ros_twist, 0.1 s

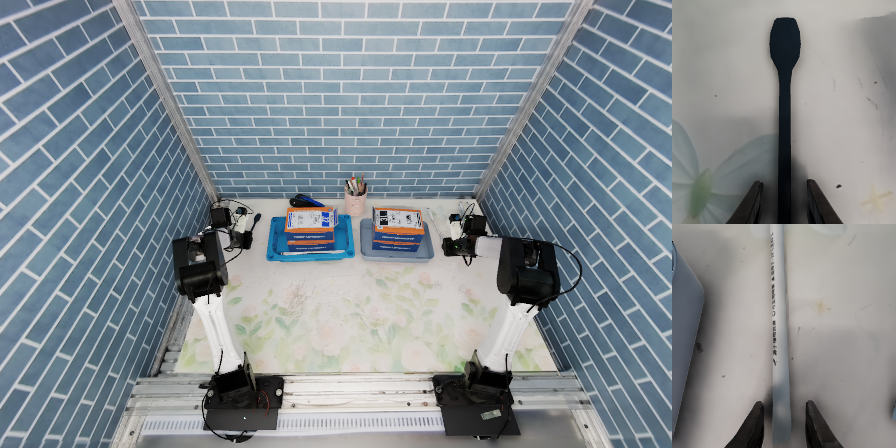R 478 -375 17, 59 4 -81, 7 -100 0, 29. L 524 406 14, 60 -10 -79, -17 -99 -1, 29. Camera -131 69 876, 64 -1 -76, -1 -100 1

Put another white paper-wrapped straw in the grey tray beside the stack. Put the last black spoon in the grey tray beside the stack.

right_twist: {linear: {x: 0.000, y: 0.002, z: 0.005}, angular: {x: 0.00, y: 0.00, z: 0.00}}
right_gripper: {position: 0.029}
left_twist: {linear: {x: 0.000, y: 0.000, z: 0.000}, angular: {x: 0.00, y: 0.00, z: 0.00}}
left_gripper: {position: 0.029}
